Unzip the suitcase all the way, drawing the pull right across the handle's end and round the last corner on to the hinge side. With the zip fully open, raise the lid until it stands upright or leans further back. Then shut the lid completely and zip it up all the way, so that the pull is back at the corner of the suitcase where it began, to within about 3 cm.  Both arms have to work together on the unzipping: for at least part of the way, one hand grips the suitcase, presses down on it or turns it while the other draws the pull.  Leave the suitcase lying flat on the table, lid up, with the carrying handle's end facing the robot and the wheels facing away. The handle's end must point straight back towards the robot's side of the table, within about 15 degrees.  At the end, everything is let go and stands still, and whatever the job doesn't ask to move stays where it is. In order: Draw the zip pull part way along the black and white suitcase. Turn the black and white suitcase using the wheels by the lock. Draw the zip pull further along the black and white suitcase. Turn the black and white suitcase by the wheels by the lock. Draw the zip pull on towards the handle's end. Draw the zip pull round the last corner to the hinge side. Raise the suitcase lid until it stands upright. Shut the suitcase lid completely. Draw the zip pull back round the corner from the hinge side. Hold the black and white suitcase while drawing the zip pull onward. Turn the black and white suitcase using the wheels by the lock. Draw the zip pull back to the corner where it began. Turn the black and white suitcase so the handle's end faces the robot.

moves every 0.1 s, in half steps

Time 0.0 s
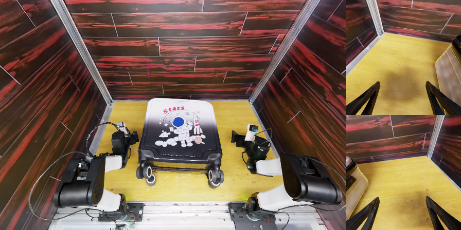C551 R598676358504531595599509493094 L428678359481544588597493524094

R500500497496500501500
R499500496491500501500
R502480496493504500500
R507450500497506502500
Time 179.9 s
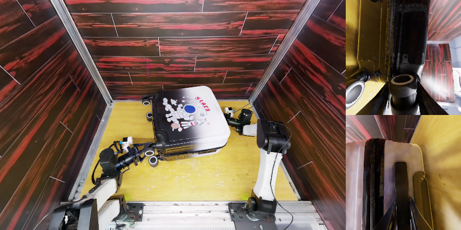C551 R566680389411515543515599496025 L466659326580512559508401509055

R495488432504516505490 L404482592507474500490
R492488424504518505490 L401488602504472499490
R490486418504520505490 L400492608503472500490
R487486415502522503490 L405492611503472500490
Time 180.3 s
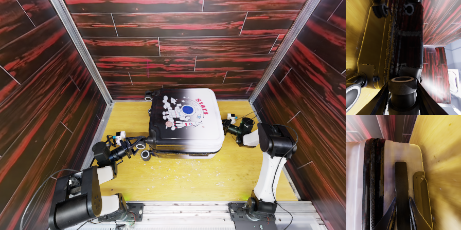C551 R565681381419516556516599494025 L456659334579509561506400508054

R485488412502522503490 L408494612500474500490
R482488411500524503490 L415498614499476498490
R484490413498526501490 L423500615496478498490
R482492414496530501490 L435500617496482498490
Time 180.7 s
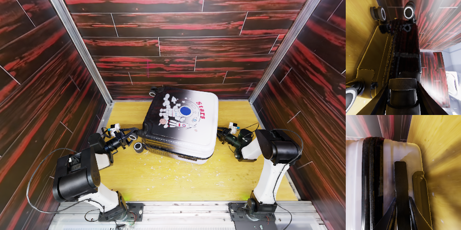C551 R561681366435519573516598488025 L444659349576508564504400507054

R481492417494532502490 L445502615493484498490
R481494423492532503490 L455504612493486498490
R483494429492532503490 L465504608493490498490
R484496437492532503490 L476504602493492498490
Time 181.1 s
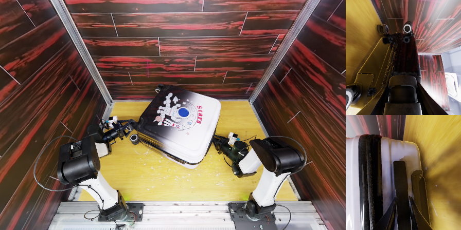C551 R556681353451524584516597481026 L438659363576507564504400506054

R489496444492534506490 L484504601492494499490
R492496451495534506490 L494504596492494499490
R493496456496536508490 L500504594492496499490
R492496459499534508490 L504504594494498499490
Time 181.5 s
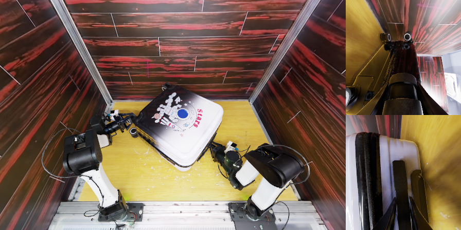C551 R551681343466527590514596477027 L437659375578508562504400507054

R490496463499534508490 L507506594494498499490
R487496465503532510490 L512506595492498499490
R484494465504532509490 L516506597492498499490
R474494462507528510490 L523506602490498500490
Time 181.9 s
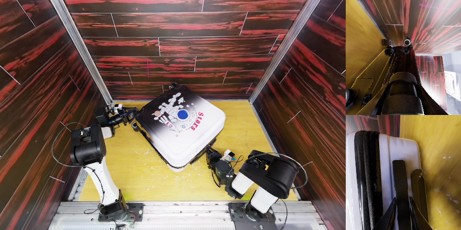C551 R546681334479526594509597476026 L440659386582508557505400508054

R467494462510524507490 L527506609490498500490
R458496463510518507490 L533506612493496500490
R450498465511512505490 L533506612493494500490
R440500469510504503490 L537504612493490500490
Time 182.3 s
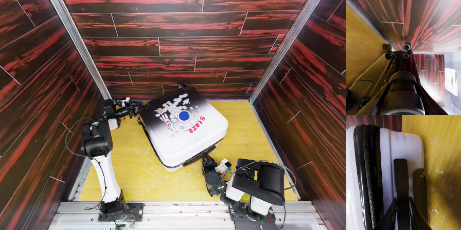C551 R541681325491520598506598481025 L448659399587509549505400508054

R432500471508498504490 L540504612493488500490
R424500474505492504490 L544504611493484500490
R414500474504488505490 L547504612494480499490
R407500478502484503490 L552504608496478501490
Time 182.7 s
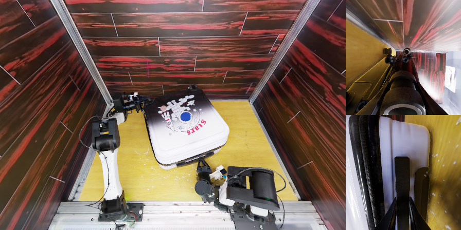C551 R535681320496515599504599485023 L457659408590508543505400508054

R403500482501480502490 L556504608497476500490
R405502488500478500490 L558504599497474500490
R405500492498476501490 L556504590497474500490
R414500498497476500490 L542504578499474498490
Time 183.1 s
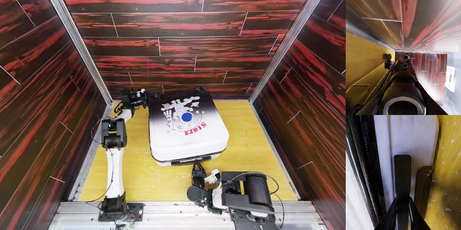C551 R528680316498511599502599489023 L468659417591508541504401509054

R418500503496476498490 L535504571502476499490
R426500507494476499490 L520502562504476502490
R433500510494478499490 L511502556507476502490
R443500514493480498490 L498500548507476502490
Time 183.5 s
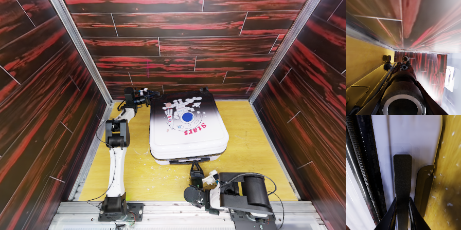C551 R527680315499510600501600490023 L472659420592507539503401510054

R450500517493482498490 L489500545507476502490
R447500516493480498490 L487500544508474504490
R446500515494478499490 L489500545508474504490
R446500515493478498533 L489500545507474502539
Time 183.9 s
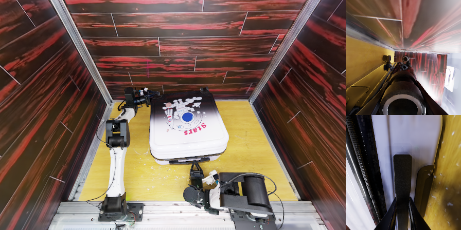C551 R527680315500510600501600490023 L472659420592507539503401510054

R446500515493478498533 L489500545508474504539
R449496515494480499528 L489500543507474502533
R466476525500494510500 L486506535504480502500
R471472528503498510500 L483512527500484500500
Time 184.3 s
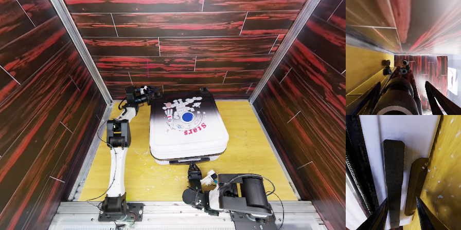C551 R523684314492515599508599486055 L473657423589506545504400506091

R470472524503498510500 L484516519498488501500
R478472521504498509500 L490516510497494500500
R489472513506502508500 L495510504
R495474511506502508500 L497504500
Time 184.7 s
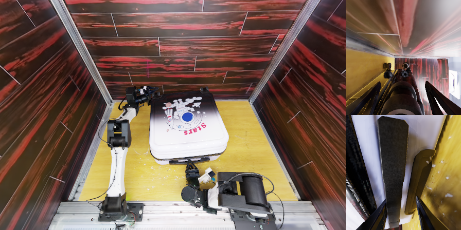C551 R520684315488517598511598485055 L471659426587507550504400506091

R498476501506502508500 L491498491502502499500
R501478494505500506500 L485492486
R502482469500490497500 L465492476503504500500
R501488447497480485500 L448492466503504500500
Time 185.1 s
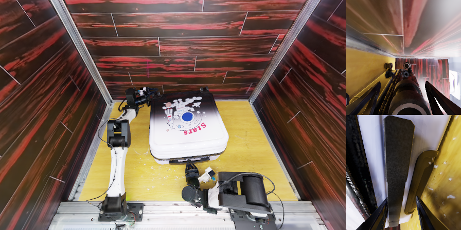C551 R520684314486517598515598485055 L469663425586507550504400507091

R510484443489466471500 L414474457505492506500
R515484447482454459500 L389446450511484512500
R533478464483456453500 L372430437517472523500
R538478467485456449500 L369416432524466532500
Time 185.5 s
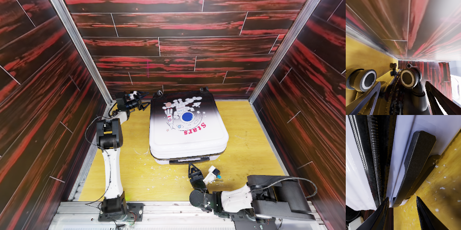C551 R521678308470528591533593482055 L452663418580512559509401508092

R551476478491466447500 L414414409528472542500
R564474486497474445500 L459418396533482545500
R573472499499482448500 L474432397528486542500
R581472505499486451500 L474446407522486536500
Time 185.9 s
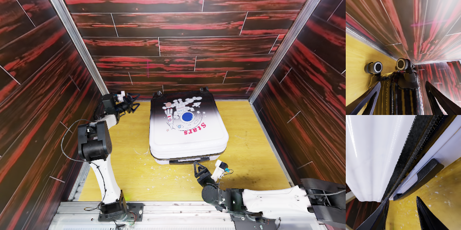C551 R529669307465535587550585486055 L442652403568519571528404498092

R574478510498488460500 L472460431513488525500
R562484507495486466500 L468468446509490519500
R542488504496490478500 L481474467504494509500
R525482504499494491500 L497480475502500503500
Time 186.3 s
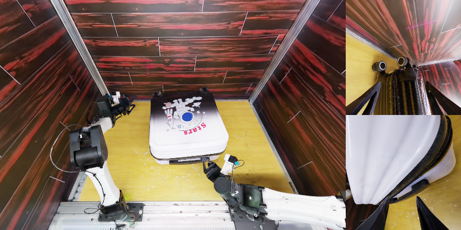C551 R538666309467541585561578486055 L438649398562521575537407496092

R510484500 L505480479
R500482500 L505480479
R496482498502498506500 L506480481
R494480499503500508500 L507480480
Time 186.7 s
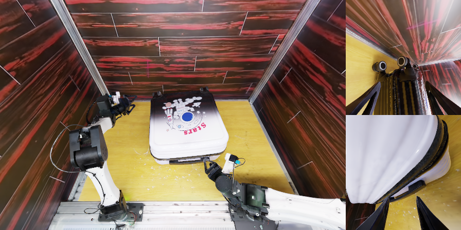C551 R540667309467544583565574486055 L438650398562521575537407496092

R494478502504502509500 L506480481
R494476502504502512500 L504480482
R494478502504502512500 L503482488
R496482501504502509500 L503490490
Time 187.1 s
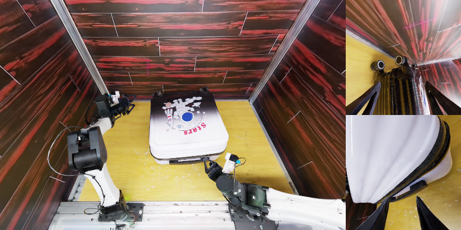C551 R540665309466543584564575487055 L438647396562521575537407495092

R497488502503502508500 L501500494
R500492503502504506500 L500506497
R501494502 L500504500
hold
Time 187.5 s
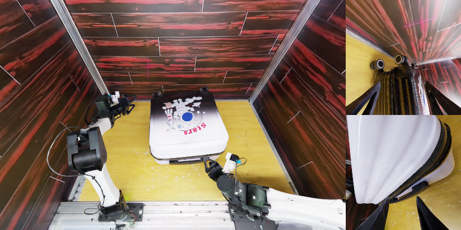C551 R539664310466541584562577487055 L439647395563521575537407495092

hold
hold
hold
hold
